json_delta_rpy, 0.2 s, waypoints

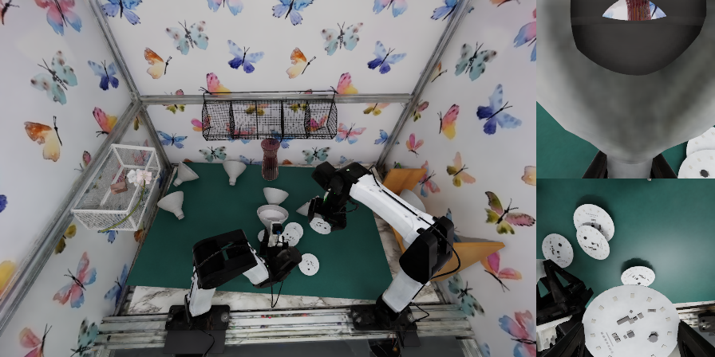R 253 -108 194, -6 17 -98, -32 -94 -14, 78. L 287 66 84, 97 12 -20, 9 -98 -15, 34. Camera -149 81 885, 66 0 -75, 0 -100 1

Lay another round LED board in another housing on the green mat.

{"right": {"position": {"x": 0.3, "y": -2.7, "z": 23.8}, "rotation": {"roll": 2.1, "pitch": -1.9, "yaw": -3.0}, "grip": 0.73}, "left": {"position": {"x": -16.8, "y": -23.7, "z": 14.4}, "rotation": {"roll": -0.4, "pitch": -4.5, "yaw": -2.5}, "grip": 0.00}}
